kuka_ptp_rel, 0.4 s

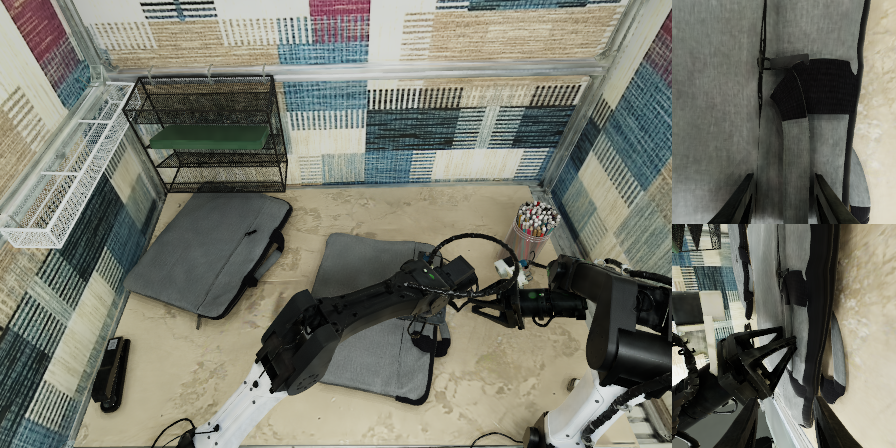R joints -19 101 56 -56 -66 -12, 294 -244 98, 22 88 -41, -11 -39 -91, 39. L joints -60 138 120 -57 -18 -46, 313 -125 48, 38 -5 -92, -19 -98 -2, 44. Camera -124 40 876, 64 1 -77, -1 -100 -3

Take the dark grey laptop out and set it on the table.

R: GRIP(39.6)
L: PTP_REL {A1 -0.05, A2 -0.14, A3 -0.20, A4 0.19, A5 -0.07, A6 -0.03}
L: GRIP(0.0)
